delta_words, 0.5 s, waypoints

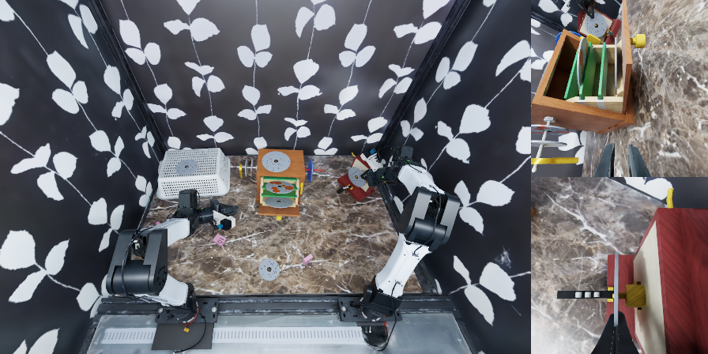R 443 722 612, -31 76 57, 87 -2 49, 3. L -112 730 440, 86 33 40, -4 81 -59, 13. Camera 856, 1 77 64, 100 -1 0

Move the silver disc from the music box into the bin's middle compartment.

R left 133 up 86 near 127 tipaway 1 ccw 12 tipright 28 close 3 L right 0 tipaway 0 close 1
